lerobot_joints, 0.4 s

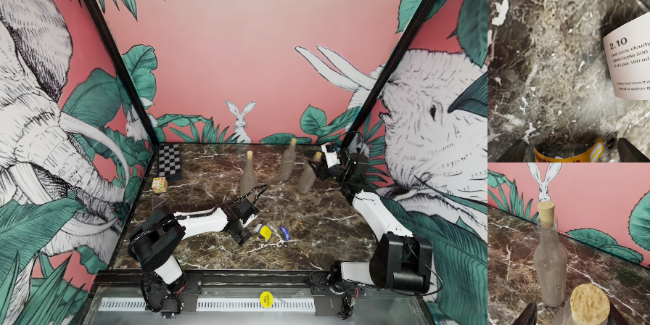R joints -5 77 52 4 -34 -14, 419 -256 245, 83 46 -31, 49 -87 3, 53. L joints -50 92 49 -32 -2 -1, 194 66 19, 17 -18 -97, -76 -65 -1, 77. Camera -130 60 881, 64 -1 -77, 0 -100 2
{"right_j1.pos": -5.3, "right_j2.pos": 77.4, "right_j3.pos": 52.1, "right_j4.pos": 3.6, "right_j5.pos": -33.6, "right_j6.pos": -14.4, "right_grip.pos": 57, "left_j1.pos": -49.6, "left_j2.pos": 92.3, "left_j3.pos": 48.6, "left_j4.pos": -32.1, "left_j5.pos": -1.8, "left_j6.pos": -1.2, "left_grip.pos": 82}

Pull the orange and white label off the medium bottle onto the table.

{"right_j1.pos": -5.4, "right_j2.pos": 77.9, "right_j3.pos": 50.5, "right_j4.pos": 2.3, "right_j5.pos": -34.7, "right_j6.pos": -14.2, "right_grip.pos": 58, "left_j1.pos": -49.5, "left_j2.pos": 92.2, "left_j3.pos": 47.4, "left_j4.pos": -33.1, "left_j5.pos": -1.1, "left_j6.pos": -0.6, "left_grip.pos": 82}
